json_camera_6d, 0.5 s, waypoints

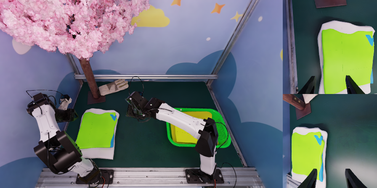R -57 114 795, -42 21 88, 89 27 36, 51. L -406 137 787, 16 28 95, 98 -12 -14, 52. Camera 879, 1 -64 -77
{"right": {"position": [-0.057, 0.114, 0.795], "rotation": [0.167, -0.939, 0.301, 0.894, 0.273, 0.356], "gripper": 0.051}, "left": {"position": [-0.406, 0.137, 0.787], "rotation": [-0.072, -0.953, 0.294, 0.984, -0.116, -0.135], "gripper": 0.052}}

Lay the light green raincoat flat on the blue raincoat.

{"right": {"position": [-0.045, 0.120, 0.797], "rotation": [0.159, -0.934, 0.320, 0.904, 0.268, 0.333], "gripper": 0.052}, "left": {"position": [-0.406, 0.138, 0.788], "rotation": [-0.079, -0.951, 0.298, 0.983, -0.124, -0.137], "gripper": 0.052}}
